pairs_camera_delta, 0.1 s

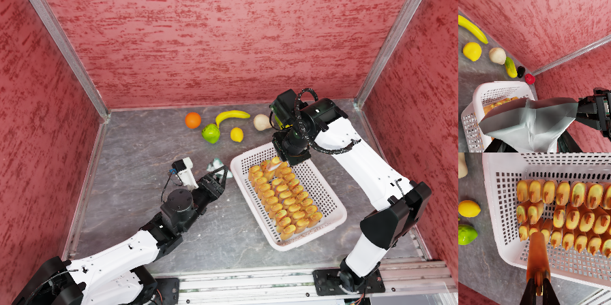R 157 11 783, -11 36 93, 45 85 -28, 5. L -25 56 767, 53 -66 54, 43 -34 -84, 41. Camera 890, -2 -56 -83

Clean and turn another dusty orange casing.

R: position x=-43 y=+5 z=-13 rotation rx=+9.4 ry=-11.3 rz=-4.0 grip=-5 | L: rotation rx=-0.1 ry=-0.1 rz=+0.0 grip=-11
